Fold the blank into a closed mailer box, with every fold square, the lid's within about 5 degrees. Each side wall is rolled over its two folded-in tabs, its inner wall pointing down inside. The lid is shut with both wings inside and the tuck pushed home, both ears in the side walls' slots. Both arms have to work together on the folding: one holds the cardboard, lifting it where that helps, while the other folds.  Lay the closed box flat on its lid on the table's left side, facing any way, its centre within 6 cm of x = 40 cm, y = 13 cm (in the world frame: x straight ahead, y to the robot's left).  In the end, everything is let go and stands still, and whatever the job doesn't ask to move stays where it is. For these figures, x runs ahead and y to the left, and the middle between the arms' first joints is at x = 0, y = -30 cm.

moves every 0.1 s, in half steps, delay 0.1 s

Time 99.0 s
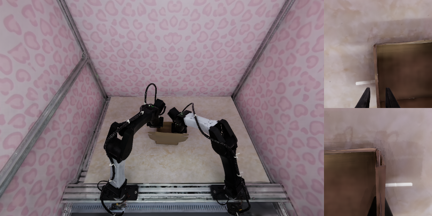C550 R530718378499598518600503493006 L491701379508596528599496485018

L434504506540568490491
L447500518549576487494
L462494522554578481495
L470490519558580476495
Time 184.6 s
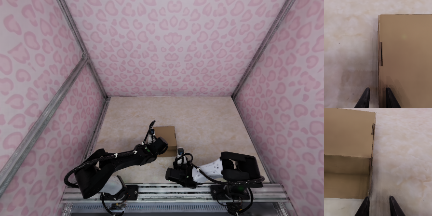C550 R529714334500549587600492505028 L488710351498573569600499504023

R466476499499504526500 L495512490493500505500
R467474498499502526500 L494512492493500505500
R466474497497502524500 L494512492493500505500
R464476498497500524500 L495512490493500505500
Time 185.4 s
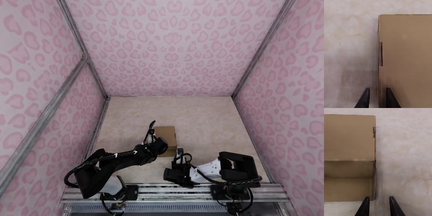C550 R527712334498548588600500502028 L488710351498573569600499504023

R489492498498498509500 L495510490493500505500
R494498498 L495512490493500505500
L494512492493500505500
L494512492493500505500
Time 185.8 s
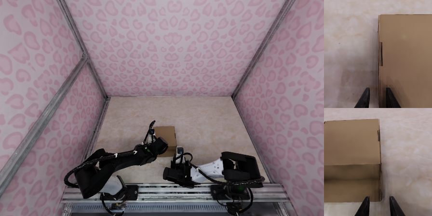C550 R525711334496548587600504502028 L488710351498573569600499504023

L495512490493500505500
L495512490493500505500
L494512492493500505500
R502508513 L494512492493500505500
R503516521500500494500 L495512490493500505500
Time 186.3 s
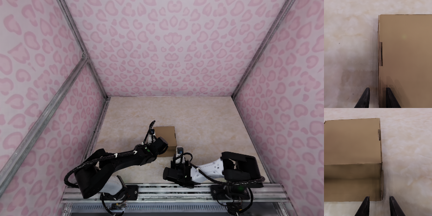C550 R525711334495549587600505503028 L488710351498573569600499504023

R503520527500500494500 L495512490493500505500
R508522521499500492500 L495512490493500505500
R511528518499500489495 L494510492493500505500
R511532515498498487495 L495512490493500505500
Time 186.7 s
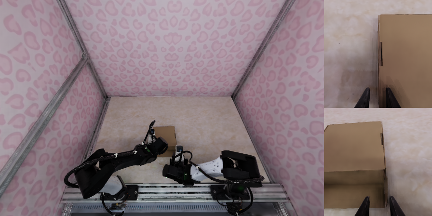C550 R524711337494548587600507503027 L488710351498573569600499504023

R514534518498500487495 L495512490493500505500
R515534519498500487500 L495512490493500505500
R514534518499500489500 L495512490493500505500
R514532515499500489500 L494510492493500505500
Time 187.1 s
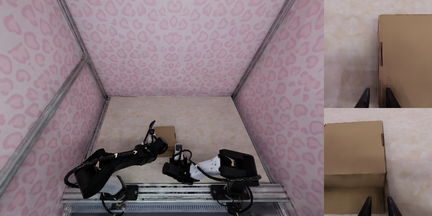C550 R524712339495548587600505503022 L488710351498573569600499504023

R513530509499500489495 L494510492493500505500
R515526508499500489495 L495512490493500505500
R516528506496500489495 L495512490493500505500
R517526505496500489495 L495512490493500505500
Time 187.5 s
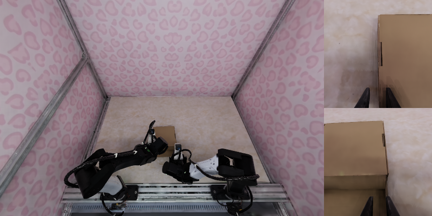C550 R523713340494548588600504504017 L488710351498573569600499504023

R517528505498500490495 L495512490493500505500
R516528503497502492500 L495510490493500505500
R514526502497502492500 L495512490493500505500
R513520501497500492500 L495512490493502505500
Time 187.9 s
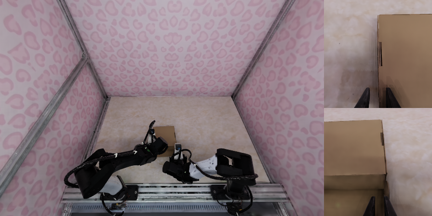C550 R525716341496549587600501503013 L488710351498573569600499504023

R504502498 L495512490493500505500
R500496500500500500495 L495510490493500505500
R499494502502500501495 L495510490493500505500
R499494502 L495510490495502503500
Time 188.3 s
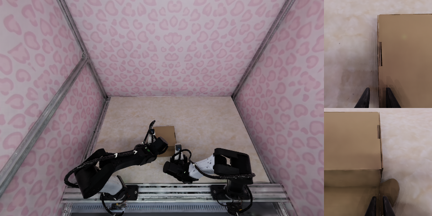C550 R525717341497549587600500504009 L488710351497573569600499504023

R499494502 L495510490495502503500
R499494502 L495510490495502503500
R499494502 L495510490495500503500
R499494502502500501495 L495510490495500503500
R499494502502500501495 L495510490495500503500
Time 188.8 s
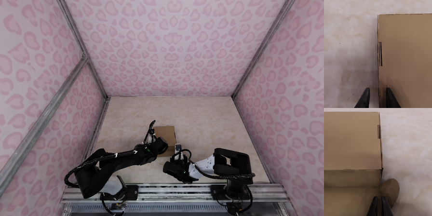C550 R525717341497549587600499504001 L488710351497573569600500504023

R499494502 L495510490495502503500
R499494502 L495510490495502503500
R499494502 L495510490495502503500
R500494500 L495510490495500503500
L495510490495500503500
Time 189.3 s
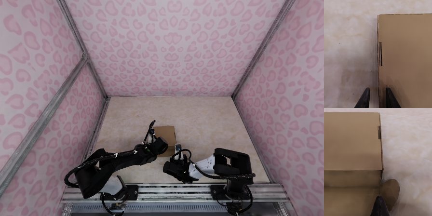C550 R525716341497549587600500504000 L488710351497573569600500504023

L495510490495500503500
L495510490495502503500
L495510490495502503500
L495510490495502503500
L495510490495500503500
L495510490495500503500
L495510490495500503500
L495510490495502503500
L495510490495502503500
L495510490495502503500
L495510490495500503500
L495510490495500503500
R500492484 L495510490495500503500
R501484472 L495510490495502503500
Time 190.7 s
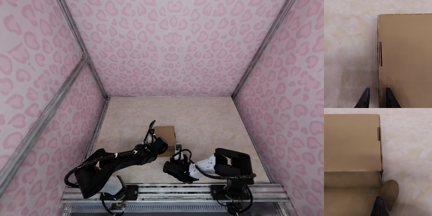C550 R525716341497549587600500504000 L488710351497573569600500504023

R502476459 L495510490495502503500
R501472453 L495510490495502503500
R502480467 L495510490495500503500
R500488484 L495510490495500503500
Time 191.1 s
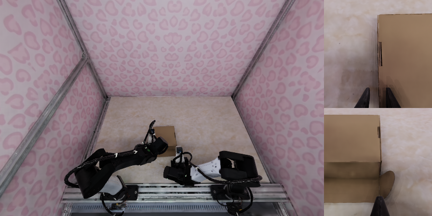C550 R526713334496549587600500505000 L488710351497573569600500504023

R501494496 L495510490495500503500
R496496499500504500520 L495510490495502503500
R493494499500502503520 L495510490495502503500
R490494499500502503514 L495510490495502503500
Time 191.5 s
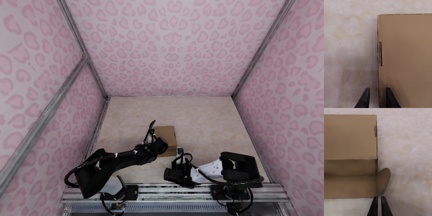C550 R527712334498549587600499503012 L488710351497573569600500504023

R491496498 L495510490495500503500
R494498498 L495510490495500503500
L495510490495500503500
R501504498500498497521 L495510490495502503500
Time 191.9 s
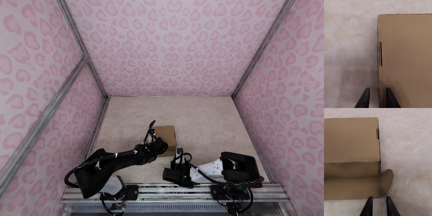C550 R526711334497549587600501502019 L488710351497573569600500504023

R503504500500498497521 L495510490495502503500
R502504501500498497511 L495510490495502503500
R502504501 L495510490495500503500
R500504500 L495510490495500503500
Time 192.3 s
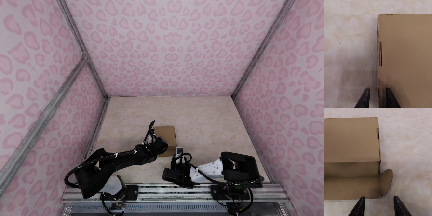C550 R526711334497549587600501502039 L488710351497573569600500504023

R503504500 L495510490495500503500
R503504500500500497520 L495510490495502503500
R503506500498500499520 L495510490495502503500
R503506500498500499511 L495510490495502503500
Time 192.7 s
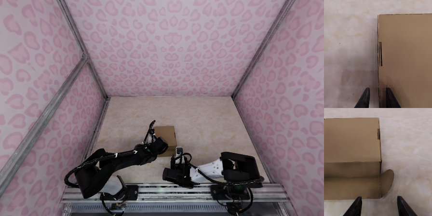C550 R525711334497549587600501503058 L488710351497573569600500504023

R503506500 L495510490495500503500
R503504500 L495510490495500503500
R504504498 L495510490495500503500
R504510511 L495510490495502503500
R503516521 L495510490495502503500
R499518526 L495510490495502503500
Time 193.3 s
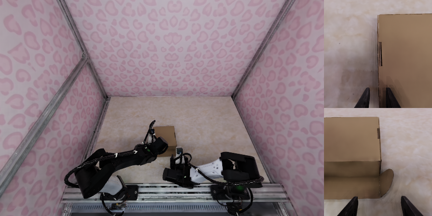C550 R526712334497549587600500503059 L488710351497573569600500504023

R496512520 L495510490495500503500
R490508515 L495510490495500503500
R487508512 L495510490495500503500
R490512515 L495510490495502503500
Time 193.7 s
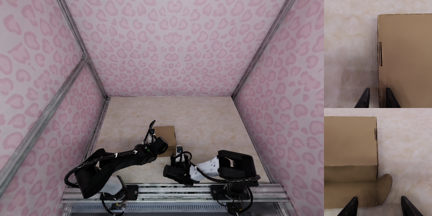C550 R526714338498548588600499503059 L488710351497573569600500504023

R491514516 L495510490495502503500
R492512515 L495510490495502503500
R489510512 L495510490495500503500
R489506506 L495510490495500503500
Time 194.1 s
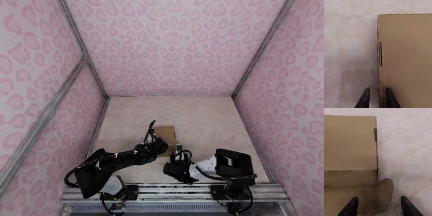C550 R527715340499548588600498502059 L488710351497573569600500504023

R489506504 L495510490495500503500
R490504499 L495510490495502503500
R493504499 L495510490495502503500
R493504499 L495510490495502503500
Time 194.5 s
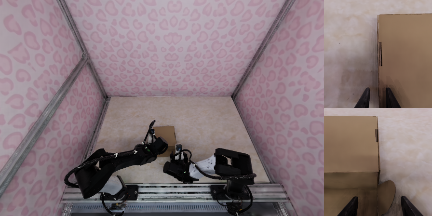C550 R526715341498548588600499503059 L488710351497573569600500504023

R493504499 L495510490495500503500
R494504500 L495510490495500503500
R497502500 L495510490495500503500
L495510490495502503500
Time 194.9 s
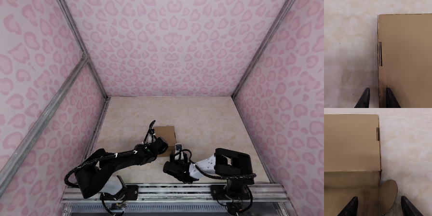C550 R526716341497549587600500504059 L488710351497573569600500504023

L495510490495502503500
L495510490495502503500
L495510490495500503500
L495510490495500503500
R500500500501500498495 L495510490495500503500
R500500500501500498495 L495510490495502503500
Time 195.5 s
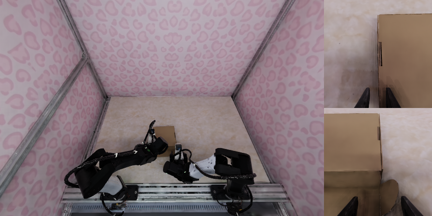C550 R525716341497549587600500504058 L488710351497573569600500504023

R500498500501500498495 L495510490495502503500
R502498501500500500495 L495510490495502503500
R502498501502500501495 L495510490495500503500
R503498500502500501495 L495510490495500503500
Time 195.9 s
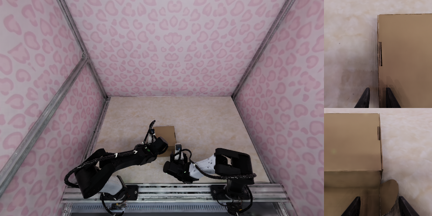C550 R525716341496549587600500504050 L488710351497573569600500504023

R502498501502502501495 L495510490495500503500
R500498500502502501495 L495510490495502503500
R499496502502502501495 L495510490495502503500
R499496502502502501495 L495510490495502503500
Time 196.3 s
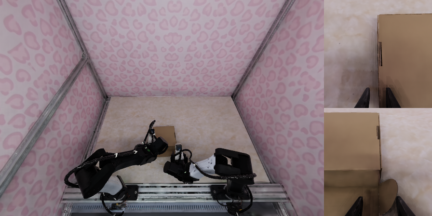C550 R526716340496549587600500504045 L488710351497573569600500504023

R499496502500502500495 L495510490495500503500
R499496502500502500495 L495510490495500503500
R499496502502500501495 L495510490495500503500
R497496503502500501495 L495510490495502503500
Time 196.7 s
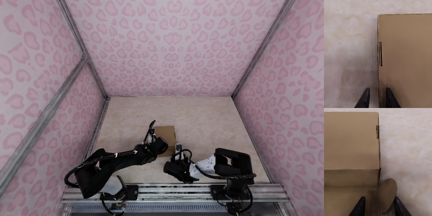C550 R526717340497550587600499504038 L488710351497573569600500504023

R496496502502500501495 L495510490495502503500
R499496502502500501495 L495510490495502503500
R499496502502500501495 L495510490495500503500
R499496502502500501495 L495510490495500503500
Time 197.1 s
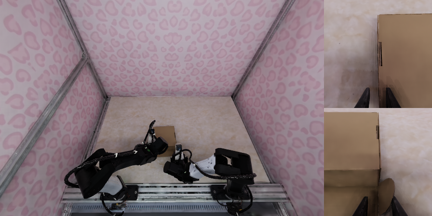C550 R526716340497550587600499504031 L488710351497573569600500504023

R497496500502500501495 L495510490495500503500
R497498500502500501495 L495510490495502503500
R497498500500500500495 L495510490495502503500
R499498502500500500495 L495510490495502503500
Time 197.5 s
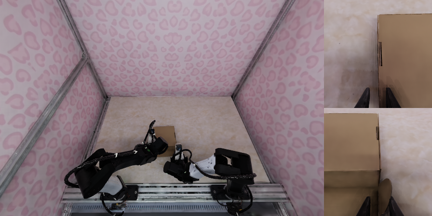C550 R526716341497549587600500504024 L488710351497573569600500504023

R500500500500500500495 L495510490495500503500
R500500500500500500495 L495510490495500503500
R500500500500500500495 L495510490495500503500
R500500500500500500495 L495510490495502503500
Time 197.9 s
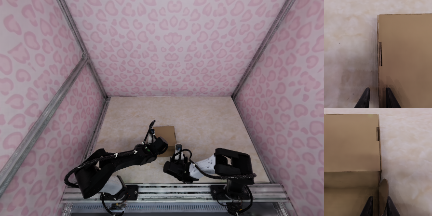C550 R526716341497549587600500504018 L488710351497573569600500504023

R500500500500500500495 L495510490495502503500
R500500500500500500495 L495510490495502503500
R500500500500500500495 L495510490495500503500
R500500500500500500495 L495510490495500503500
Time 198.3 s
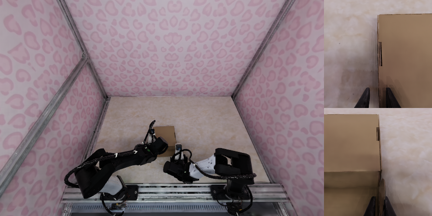C550 R526716341497549587600500504011 L488710351497573569600499504023

R500500500500500500495 L495510490495500503500
R500500500500500500495 L495510490495502503500
L495510490495502503500
L495510490495502503500
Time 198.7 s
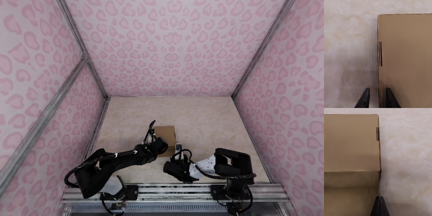C550 R526716341497549587600500503000 L488710351497573569600500504023

L495510490495500503500
R500496503492500501500 L495510490495500503500
R500494506484500500500 L495510490495500503500
R499490510476500500500 L495510490495502503500
R499488513470500500500 L495510490495502503500
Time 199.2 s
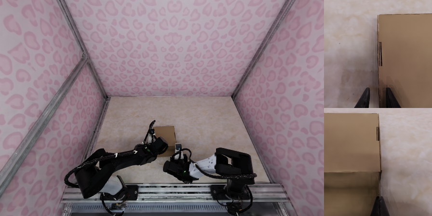C550 R526716341497553585600499504000 L488710351497573569600500504023

R501488514470500500500 L495510490495502503500
R501488514470500500500 L495510490495502503500
R501490508479500500500 L496512489495502503500
R500492506487500502500 L496510489495502503500
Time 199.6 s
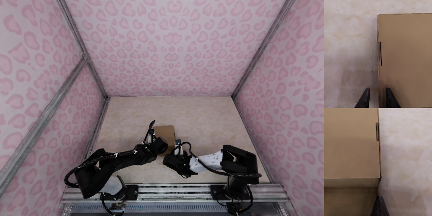C550 R525715343498563578600499504000 L488710351497573569600499505023

R502494501493500502500 L495510490495502503500
R502494501 L495510490495502503500
R502492501 L495510490495502503500
R502492501 L495510490495502503500
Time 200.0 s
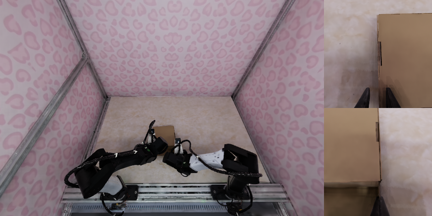C550 R525715344498565576600499504000 L488710351497573569600499505023

R502494501 L495510490
R500494500 L495510490
R500496500 L495510490
L494510492
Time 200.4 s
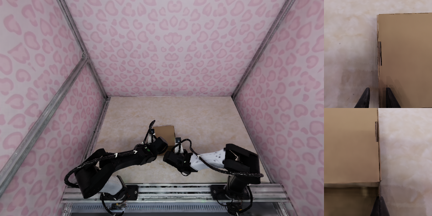C550 R526714344498567575600500503000 L488710351497573569600499505023

L494510492
L494510492495500503500
L494510492495500503500
L494510492496506499500
L495512493497510492500
L497512492498516487500
L498512493498520485500
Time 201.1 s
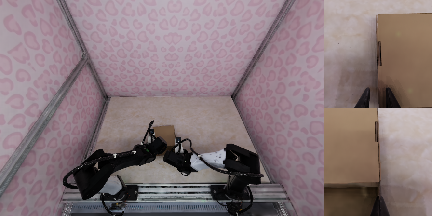C550 R526714344498567575600500503000 L488710351501573569600496503023

R500498503490500499500 L500512494498522485500
R500496506480500498500 L500512494499522486500
R501496508470500498500 L500512494499522486500
R501496508464500498500 L500512494501522487500
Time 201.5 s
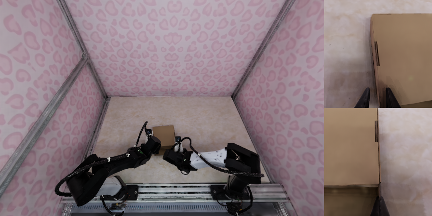C550 R525713345498572570600499503000 L488711351516571569598484494023

R499498507462500498500 L501512493499518492500
R499502507462500498500 L501512493498512499500
R500504506462500498500 L501512493497508503500
R497510503462498498500 L498512493499506504500
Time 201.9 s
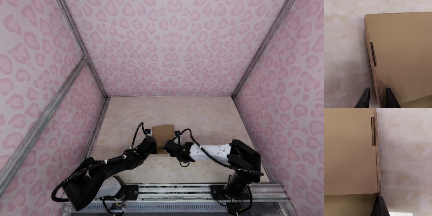C550 R526710348500583556600499502000 L488711351523569568597479489023

R494516498470498498500 L497512492498504506500
R495520493479498500500 L495512493498504506500
R495520490487500499500 L494512492496502505500
R494520492490500499500 L494512492496502505500
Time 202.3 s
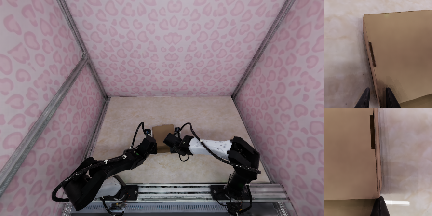C550 R526710349500588548600498503000 L488711351524569568597479487023

R494518492492500501500 L494512492
R494520492493500499500 L494512492
R495518493494500500500 L492512493496500505500
R495512496 L491512492498500506500
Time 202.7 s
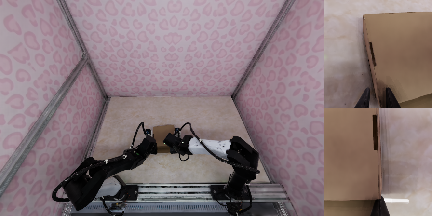C550 R526712348501589545600498503000 L489711351525569568597478486023

R497506500 L490510494498498506500
R497504500 L490510494498498506500
R496502502 L488510495498498506500
R496502502 L488510495498498506500
L488510495498498506500
L490510494498498506500
L490510494498498506500
L488510495498498506500
